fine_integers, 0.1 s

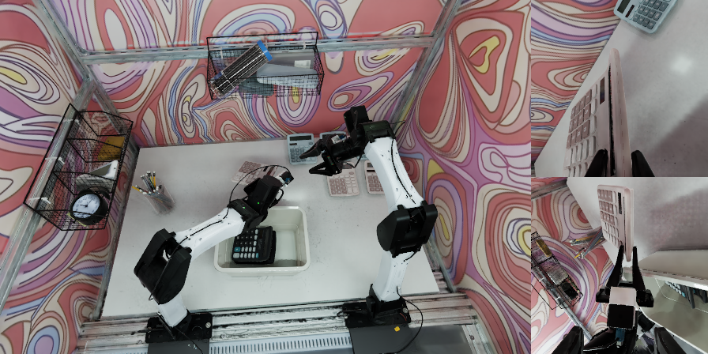R 389 -124 292, 11 81 -58, -48 -47 -74, 47. L 399 19 175, 83 -11 -54, -50 -55 -66, 16. Camera -128 24 997, 56 -2 -83, -6 -100 -2
38938,-12396,29183,-21071,6090,1684,4736,39881,1871,17452,-21511,12312,-12451,1637

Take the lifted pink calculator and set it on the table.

38921,-12386,29181,-21062,6096,1701,4700,38095,-1812,19415,-20318,13961,-14634,0
